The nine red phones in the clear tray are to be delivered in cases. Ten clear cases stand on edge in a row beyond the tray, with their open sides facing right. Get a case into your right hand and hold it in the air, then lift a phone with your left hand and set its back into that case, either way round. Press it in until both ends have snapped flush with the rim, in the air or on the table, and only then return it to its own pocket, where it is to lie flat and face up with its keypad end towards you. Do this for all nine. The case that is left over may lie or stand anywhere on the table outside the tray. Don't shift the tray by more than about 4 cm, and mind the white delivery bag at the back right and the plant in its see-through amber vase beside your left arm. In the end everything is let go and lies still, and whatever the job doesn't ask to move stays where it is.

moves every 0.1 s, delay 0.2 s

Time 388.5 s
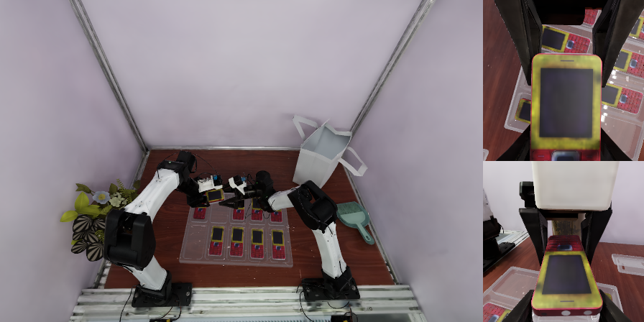C549 R483689358402502478478501598054 L471692360546589508521498402053

L500498501501500499460
R500499500500499500527
R500499500500499500527
R500499501500499500523 L501498500
L501498499
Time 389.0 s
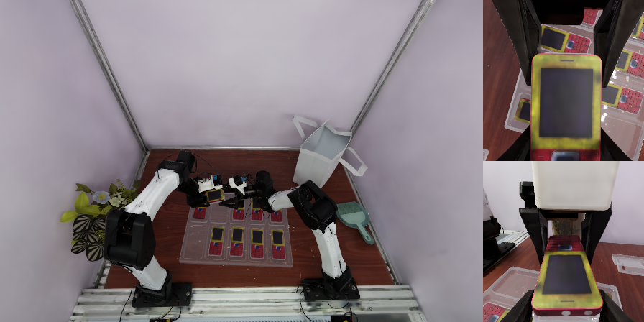C549 R483689358402502478478501598068 L471692360546588509521499402053

L501498499
L501498499
R501501501521500504500 L501498499
R501502501543500509500 L501498499
R501502501561500513500 L501498499
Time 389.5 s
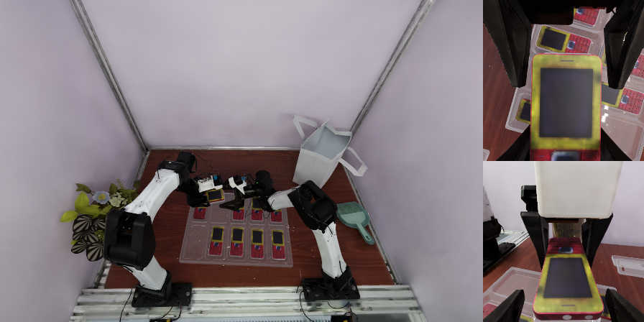C549 R482688358403502478478499597080 L471692361546588509521499402053

R501502500570500515500 L500498499
R501502501575500516500
R501502501577500517500
R501502501578500517500
R500502501579500517500
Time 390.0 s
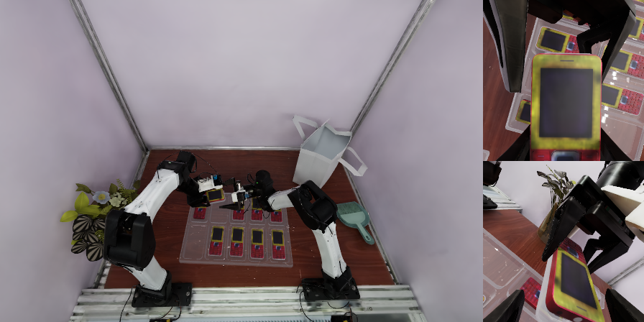C549 R482690358402501478484431571080 L471691360546588509521499402053

R491501499556501513471
R484501497534501508471
R482501496516501504484
R482502495507501502500
R484502498503502501500
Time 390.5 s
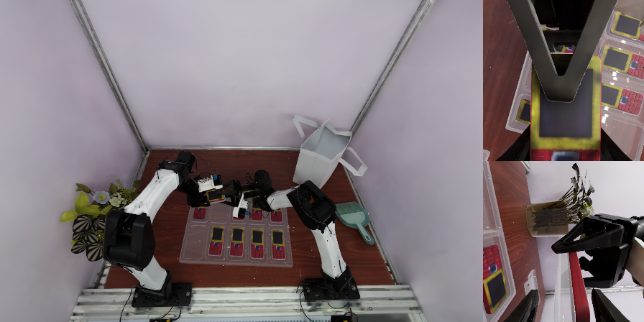C549 R480691359403499477499400507052 L471691360547588509521499402053

R486502500
R487502500
R488502500
R490503500
R493505501498502499490
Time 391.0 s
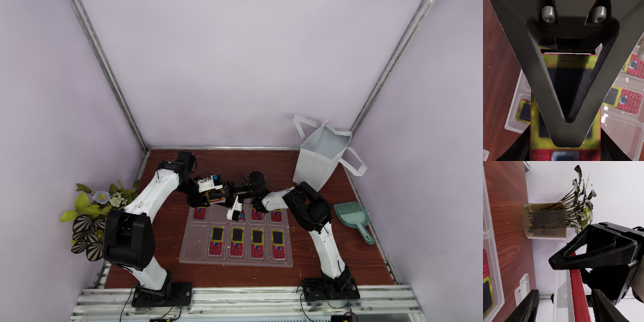C549 R475691357403498476502400501051 L471691360546588509521499402053

R496506501497502499490
R497506501497502499494
R497504501498502499500
R498502501
R498502500
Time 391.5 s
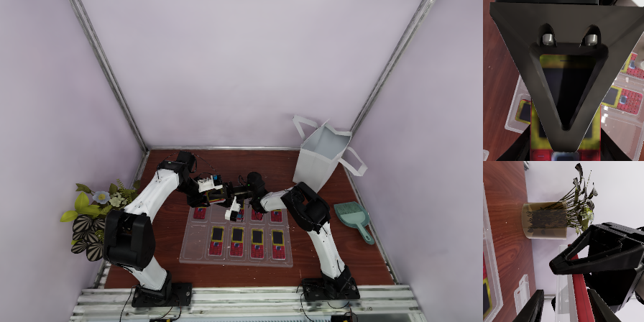C549 R473691357403498477502400502041 L471691360546588509521499402053

R499502500498500499483
R499502500498500499483
R500502500499500499491
R501504500
R501504500
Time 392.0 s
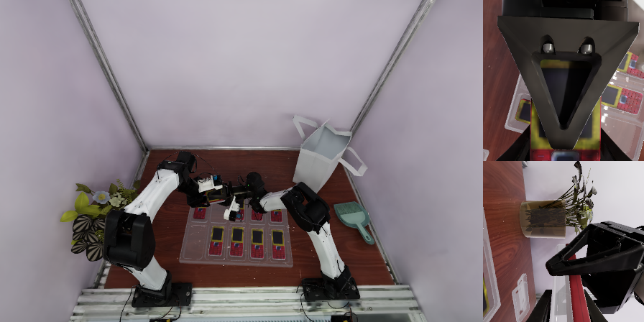C549 R472691358402497478502400501025 L471692360546588509521499402053

R501504500
R501504500 L501500501500501500514
R501504500 L501500501500501500514
R501503500 L501500501500500500513
L500500501
R501497499
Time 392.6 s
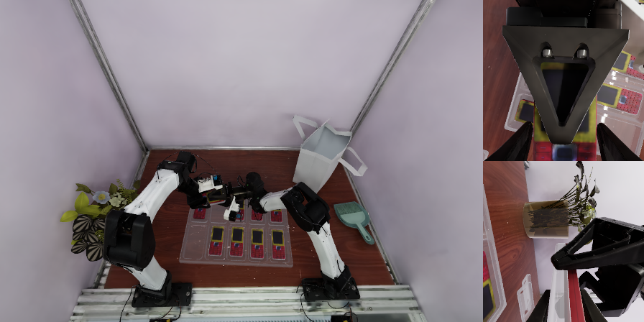C549 R472692358402499478500400504024 L471691360547588509521498402066

R501496499
R500495500502500502476 L499497501
R500494500502500502476 L499494501
R500495500502500502480 L499496500
R500496500502500502480
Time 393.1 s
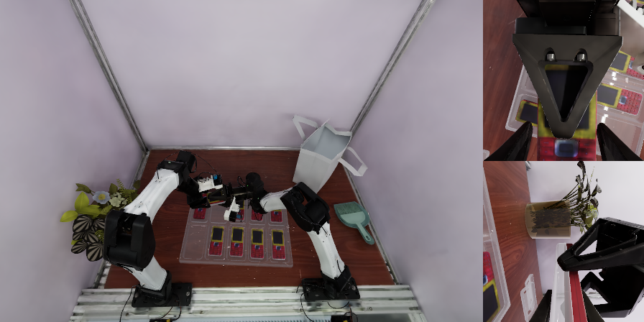C549 R473693357402500478499400505021 L471691360547588509521499402066

R500497500501500501481 L499502498
R500498500 L499502498
L499502498
L499502499
hold
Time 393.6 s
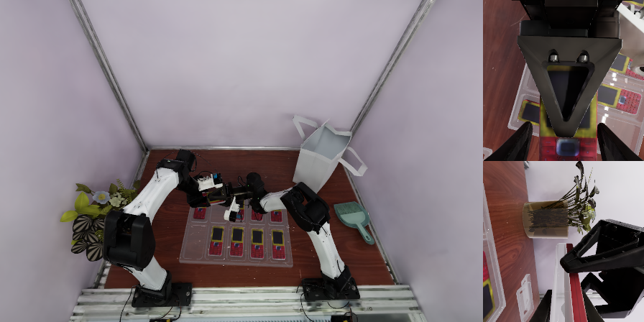C549 R472692357402499478501400503021 L471689361547588509521499402066

hold
hold
R500499500500500500514
R500499500500500500506
hold
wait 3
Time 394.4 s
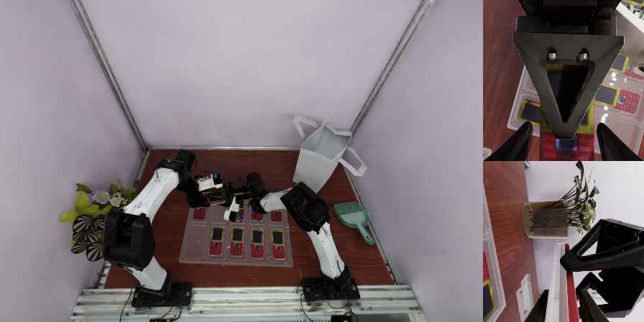C549 R472692357402499478501400503027 L471690360547588509521499402066

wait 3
R500499500500500500474
R500499500500500500474
R500499500500500500488
R500499500500500500489
R500500500500500500489
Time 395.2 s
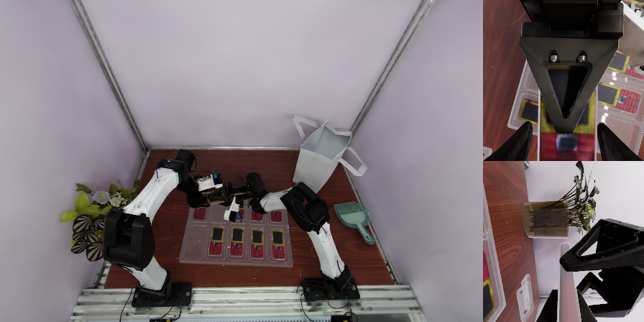C549 R472692357402499478501400503012 L471690360546588509521499402066

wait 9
L500500500500500500460
L500501500500500500460
L500500500500500500460
L500500500500500500460
L500500500500500500460
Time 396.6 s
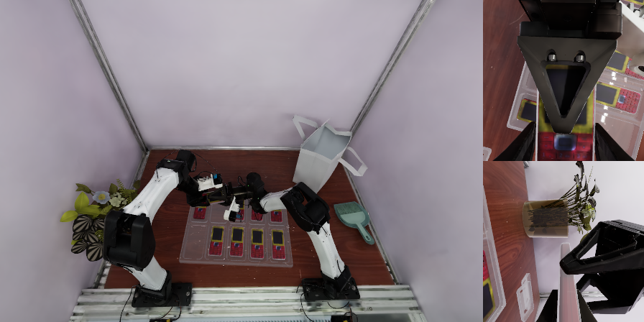C549 R472692358402499479501400503012 L471690360546588509521499402056

R500499499500499500539
R500499499500499500539
R500499500500500500528
hold
hold
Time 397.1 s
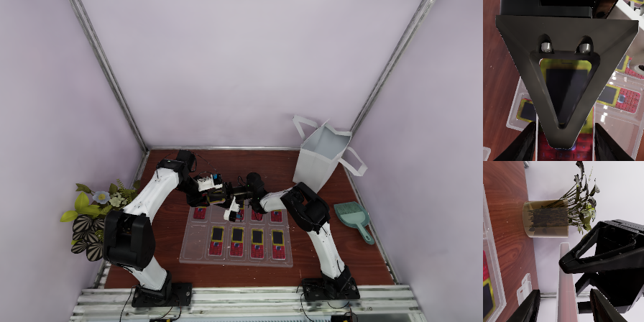C549 R472692358402499479501400503049 L471690360546588509521499402056

hold
hold
R514500503501499499516
R529500507501499499516
R531500507502499499508
R539497510503500500529
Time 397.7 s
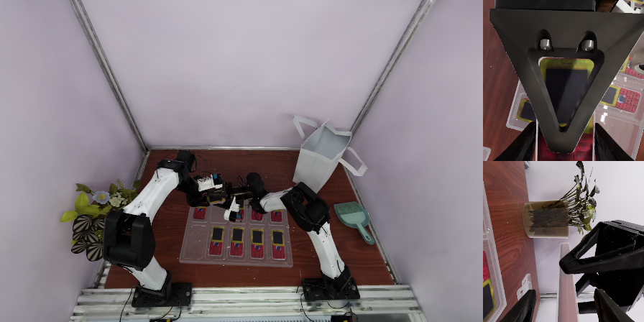C549 R473692357402499478500400504061 L471690360546588509521499402056

R541495509503500500529
R541496506503499500516
R543494507504501501500 L503503503501495499490
R544494507504503501500 L505506505501489499490
R541494505504503501500 L506508506501485498490
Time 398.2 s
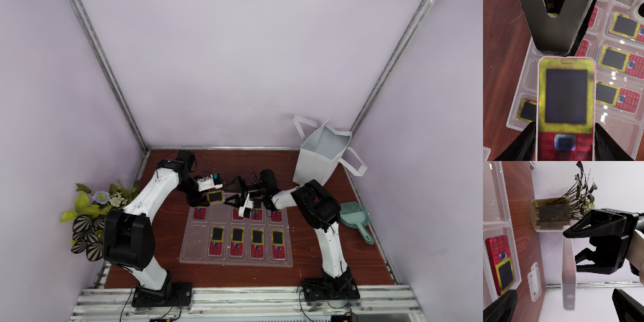C549 R488693362402501480498400506094 L471690360546588509522499402055

R538484507505504501500 L508505507502482498490
R535476510505505501500 L508501510505480497490
R532473510504505501500 L508497512506480497490
R521483506502503500500 L508498514506477497490
R511497502 L509500516506474497490
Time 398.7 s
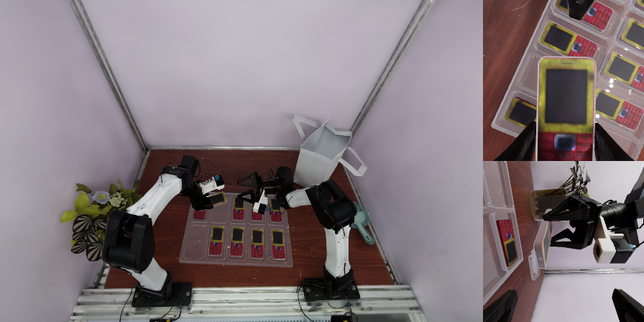C549 R503687367401501487499400503094 L473696360545588513538495407055

R504506499 L510502517506472497490
R503508498 L510501518507470497490
R503507498 L510500521508469496490
R503506499 L509499522509468496490
R502504499 L508498523509468495490
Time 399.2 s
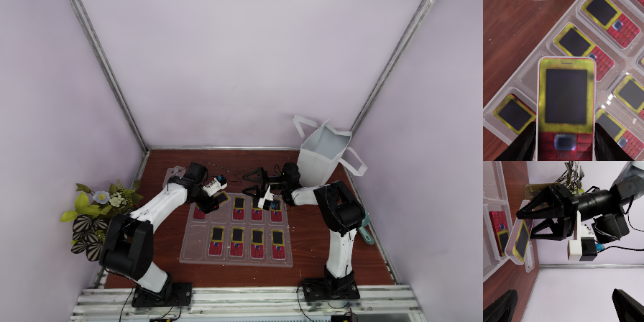C549 R507683369401500489500400502094 L476702361539588525562495421055

R501502499 L508497523509467495490
R500502499 L508497523509467495490
L508499523509467495490
L506503521508467496490
L503508519507467496490
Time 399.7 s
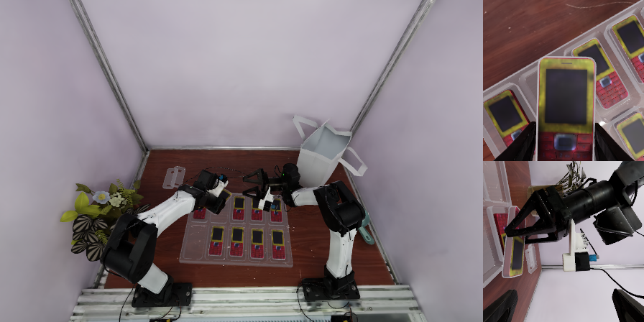C549 R507685368401501489499400502094 L480706364530587540584496446055

L499511516506466496490
L496511513506466496490
L494510512506473498490
L494508510505481499490
L494506510505487500490
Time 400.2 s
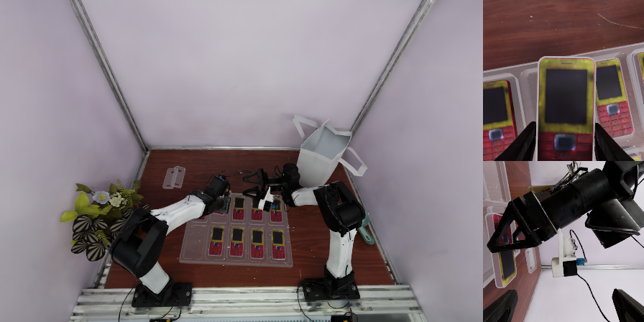C549 R507685368401501489499400502094 L482712366516586549597495478055

L495504508504491501490
L496504507504493501490
L497505506503494502490
L497506505503494502490
L498504505503495502490
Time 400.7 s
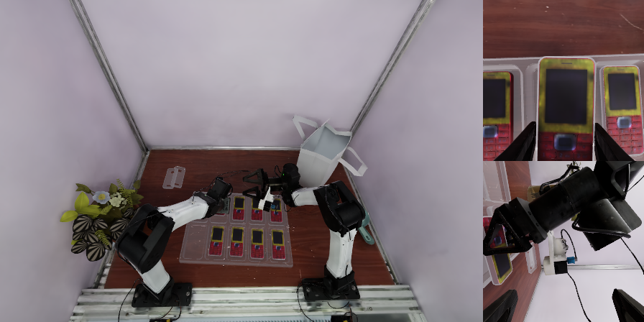C549 R507685368401501489499400502094 L481716366510586550599495490055

L498500506504496501490
L498497506504497501490
L498496507505497501490
L498496506505497501490
L498496506504497501490
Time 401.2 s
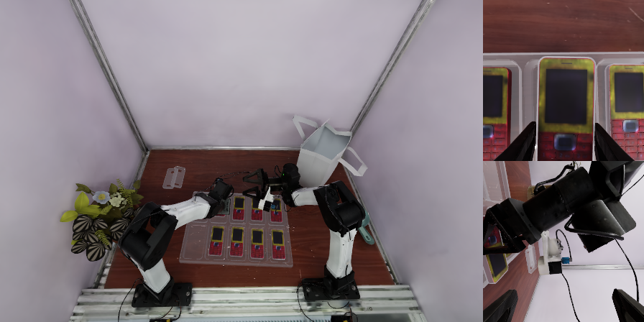C549 R507685368401501489499400502094 L481718366508587549600496492055

L498497505504498501490
L499498503
L499499502
hold
hold
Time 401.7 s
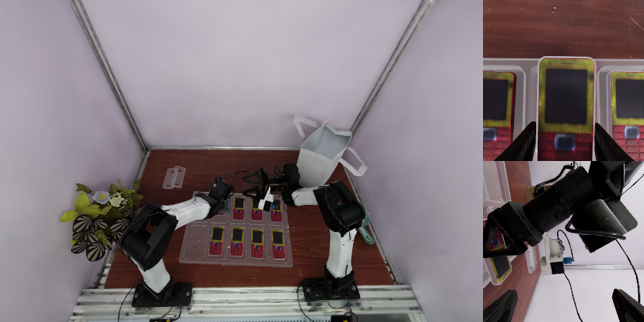C549 R507685368401501489499400502094 L480717367506585552600497494055

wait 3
L499506498498500500490
L498512497496500501490
L498517496495500502490
L497521495494500503490
L498519496495500503490
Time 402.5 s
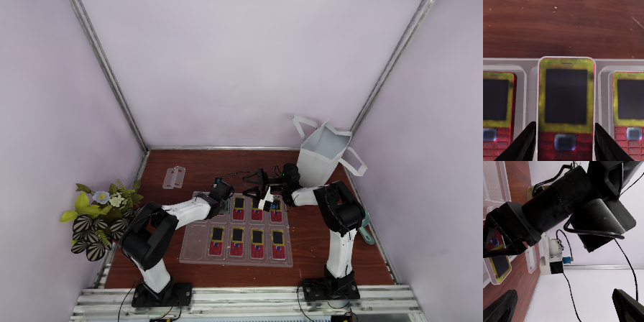C549 R507685368401501489499400502094 L480718367505585552600498494055

L498515497496500502490
L498512497496500502490
L498511497496500501490
L499509498497500501514
L499506498498500501505
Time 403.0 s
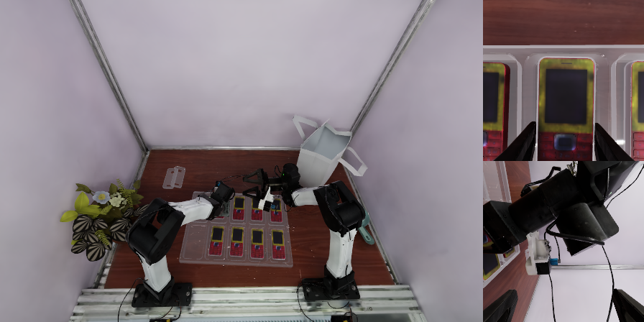C549 R507685368401501489499400502094 L479724366502588548600501494055

L500504499
L498504498
L498504498
L499504498
L499504498
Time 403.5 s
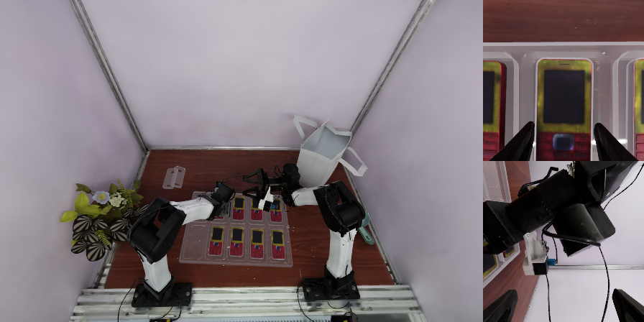C549 R507685368401501489499400502094 L479725366502588547600501494060

L499503499
L499502499
L502478503504500496500
L505456507510500492500
L506436509513500492500
L508422510514500493500
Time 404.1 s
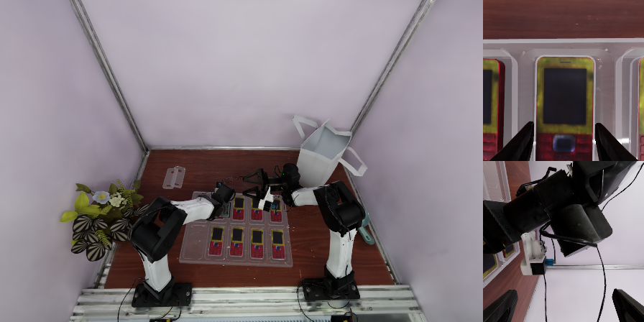C549 R507685368401501489499400502094 L479725366502588547600501494060

L494437515509499498500
L480455521505499503500
L477476515501499506500
L468488516500499507509
L467492519500501507509
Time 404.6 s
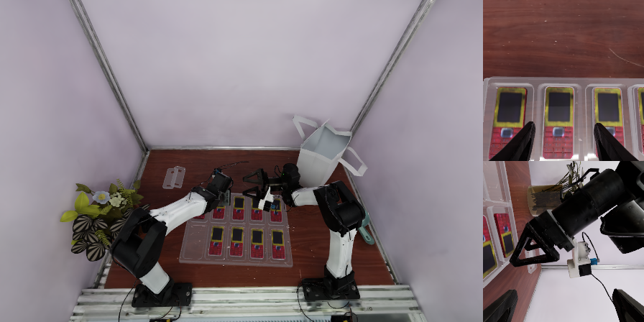C549 R507685368401501489499400502094 L479704372506581558600496495060

L463493524501501507505
L464494528501502507500
L467495528501503507500
L469495528501504506500
L468494529501504506500
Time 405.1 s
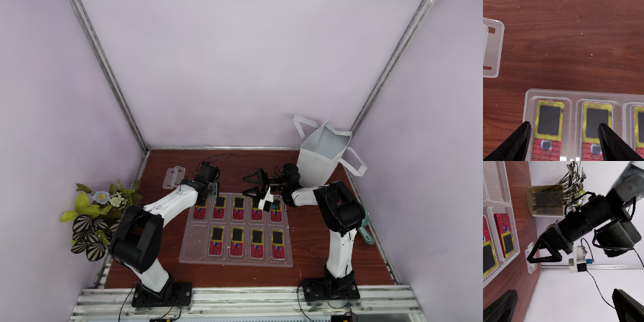C549 R507685368401501489499400502094 L464703379496582557600505500069

L468493531502504505500
L468493531502504505500
L468493531503504505500
L468492532503504506500
L469491533504504506500
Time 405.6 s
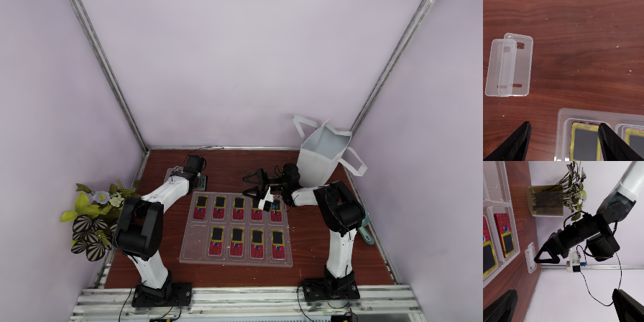C549 R507685368401501489499400502094 L448704389488582555599513501069

L468491534504504506500
L467491534504504506500
L467491534504503505500
L467494534504503506500
L470496531504503506500
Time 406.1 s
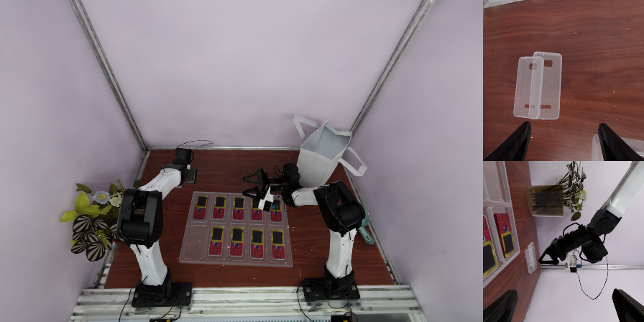C549 R507685368401501489499400502094 L434705399482581555598521501069

L473497528503503505500
L481495522503503504500
L489498516503503503500
L496502510503503502500
L498506508502503502500
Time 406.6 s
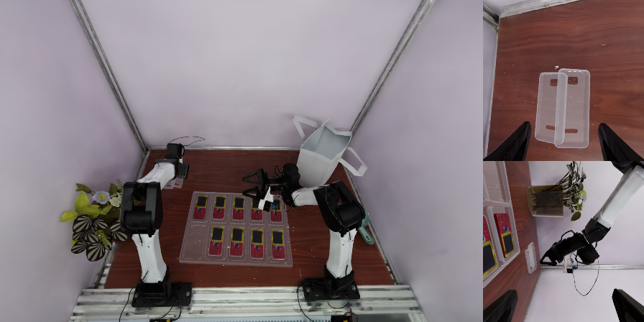C549 R507685368401501489499400502094 L423707407477581555596527501069

L498508507
L498510504
L498509503500501501500
L498509503
L498508504
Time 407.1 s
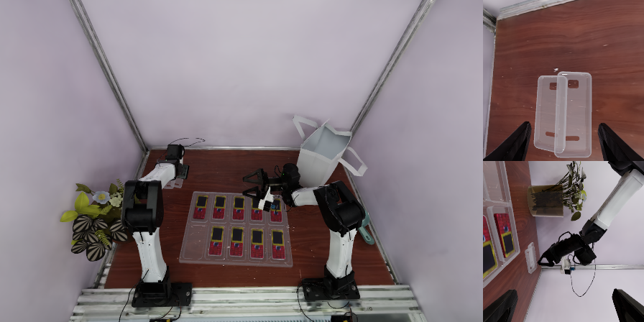C549 R507685368401501489499400502094 L423710408477580555596528500069

L498506504501501501500
L498504503
L498502503
L498501503
L498501503
